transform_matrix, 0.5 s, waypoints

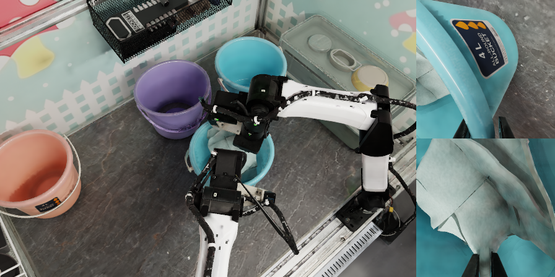R 305 -89 171, 13 -10 -99, 46 -87 15, 9. L 246 43 170, 36 -37 -86, -57 64 -52, 19. Camera 7 286 962, 41 -32 -86, -62 -79 0
right matrix: 0.875 0.465 0.134 0.305 0.479 -0.872 -0.101 -0.089 0.070 0.153 -0.986 0.171; gripper: 0.009
left matrix: -0.738 -0.574 0.356 0.246 -0.675 0.637 -0.373 0.043 -0.013 -0.515 -0.857 0.170; gripper: 0.019

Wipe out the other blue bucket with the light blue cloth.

right matrix: 0.873 0.466 0.144 0.288 0.481 -0.870 -0.109 -0.083 0.074 0.164 -0.984 0.144; gripper: 0.000
left matrix: -0.737 -0.581 0.345 0.245 -0.675 0.640 -0.366 0.044 -0.008 -0.503 -0.864 0.167; gripper: 0.006
